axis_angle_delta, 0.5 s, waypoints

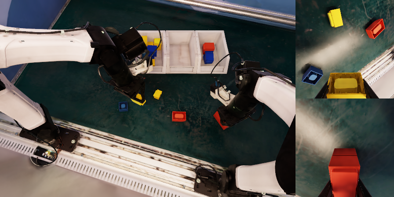R 220 -274 37, -4 -1 -100, 70 -72 -2, 32. L 187 45 102, -11 -41 -91, -35 -84 42, 47. Camera -87 -78 699, 42 13 -90, 28 -96 -1

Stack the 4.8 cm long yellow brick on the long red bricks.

right position: -0.3 -0.1 1.4; rotation: -0.51 0.85 0.13 0.5; gripper: 4.8
left position: 1.7 0.4 3.7; rotation: -0.35 0.53 0.77 27.0; gripper: 0.2
